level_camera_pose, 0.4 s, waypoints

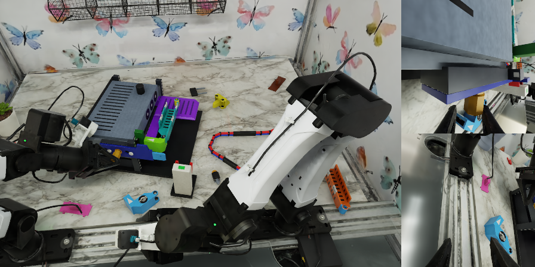R -131 594 271, -80 54 27, -3 -47 88, 50. L -235 592 459, 69 63 36, 70 -70 -11, 32. Camera 685, -1 72 69, 100 1 0
R467649318420554527497453588050 L441648365569563536570430489032

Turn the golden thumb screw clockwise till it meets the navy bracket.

R467649318420554527498453588050 L441646367570560540569429487032
